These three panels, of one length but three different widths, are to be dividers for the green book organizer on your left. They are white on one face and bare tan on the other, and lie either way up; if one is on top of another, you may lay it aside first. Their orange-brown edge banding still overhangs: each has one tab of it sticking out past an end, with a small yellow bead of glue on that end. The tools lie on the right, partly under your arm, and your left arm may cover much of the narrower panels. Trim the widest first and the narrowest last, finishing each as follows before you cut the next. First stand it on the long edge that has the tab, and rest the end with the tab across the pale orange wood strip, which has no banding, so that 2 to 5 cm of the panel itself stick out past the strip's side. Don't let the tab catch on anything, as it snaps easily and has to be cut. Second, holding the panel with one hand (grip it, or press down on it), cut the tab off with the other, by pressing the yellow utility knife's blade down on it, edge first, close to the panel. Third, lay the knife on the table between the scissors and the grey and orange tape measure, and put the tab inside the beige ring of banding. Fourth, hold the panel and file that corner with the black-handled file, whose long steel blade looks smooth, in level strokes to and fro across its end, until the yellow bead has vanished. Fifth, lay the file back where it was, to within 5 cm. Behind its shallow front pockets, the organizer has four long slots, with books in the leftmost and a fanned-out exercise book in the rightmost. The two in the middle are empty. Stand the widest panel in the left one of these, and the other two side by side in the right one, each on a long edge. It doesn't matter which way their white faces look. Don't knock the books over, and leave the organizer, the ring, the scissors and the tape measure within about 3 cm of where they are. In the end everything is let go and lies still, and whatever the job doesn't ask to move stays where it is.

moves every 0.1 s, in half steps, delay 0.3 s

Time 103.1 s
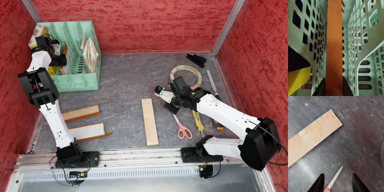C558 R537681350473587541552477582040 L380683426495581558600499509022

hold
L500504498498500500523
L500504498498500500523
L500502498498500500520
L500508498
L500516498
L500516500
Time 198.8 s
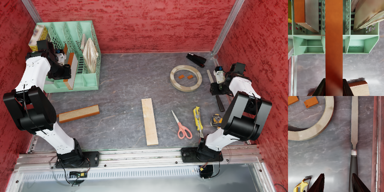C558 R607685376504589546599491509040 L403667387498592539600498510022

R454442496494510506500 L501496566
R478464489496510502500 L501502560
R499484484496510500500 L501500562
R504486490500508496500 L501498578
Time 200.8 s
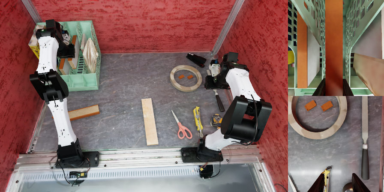C558 R596674374502592538600497504040 L400667423498591542599498510022

L508502504
L506502504
L504502504
hold
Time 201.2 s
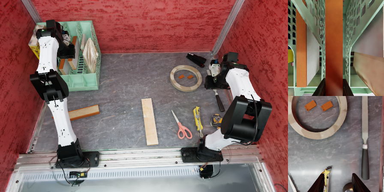C558 R596674374502592538600497504040 L400667422498591541599498510022

hold
hold
hold
hold
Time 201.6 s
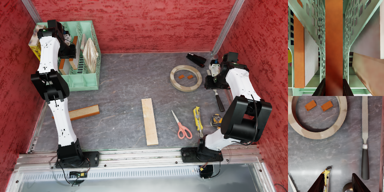C558 R596674374502592538600497504040 L401667423498591541599498510022

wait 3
L504508500502502490490
L510516500505502480490
L516524501505502472490
L518514499507502468490
L514504505513500475490
L512508511517502483490
L514518509517502489490
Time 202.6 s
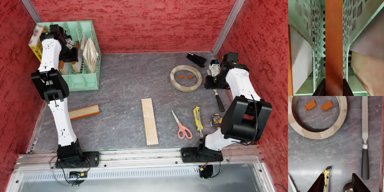C558 R596674374502592538600497504040 L403676422505593537599491510022

L513514513518502493490
L509496516520502497490
L507482518522502497490
L507484514518502499490
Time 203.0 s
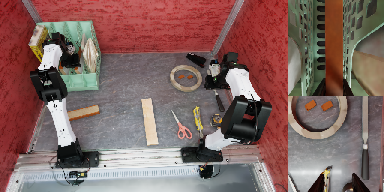C558 R596675374502592538600497504040 L403687421511593535598484512022

L510486506514502497490
L510482504510504496490
L508484498508502496490
L510488496506502496490
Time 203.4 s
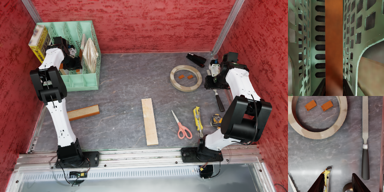C558 R596675375501592538600497504040 L403691423511591540598483511022

L510494496506504496490
L510496492504504496490
L511500488
L511500488
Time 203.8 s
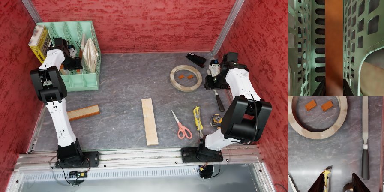C558 R596675375501592538600497504040 L403692424511590542598483511022

L511500488
L511500488
L511500488
L511500488
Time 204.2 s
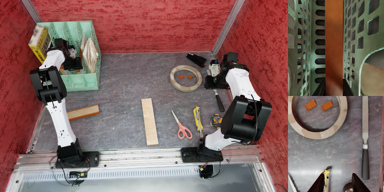C558 R596675375501592538600497504040 L403693424511590543598483511022

L511500488
L512500491
L510502490498502494490
L510502490498502494490
L508502490
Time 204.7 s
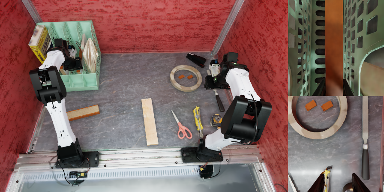C558 R596675375501592538600497504040 L403693424510589544598483510022

L506502492
L506502492
L504502492
L504502494
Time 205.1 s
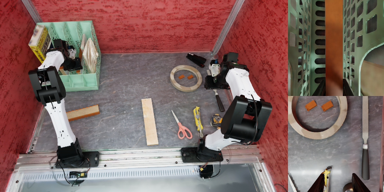C558 R596675375501592538600497504040 L403692424512588545598482510022

L502502494
L500502496
L500502496
hold
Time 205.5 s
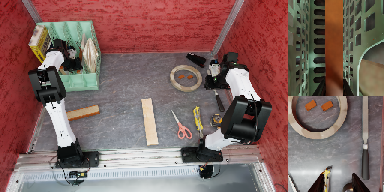C558 R596675375501592538600497504040 L403693423513589545598481509022

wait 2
L500502498498500502514
L500500498498500502509
L498500500498500502508
L494498506
L494496508
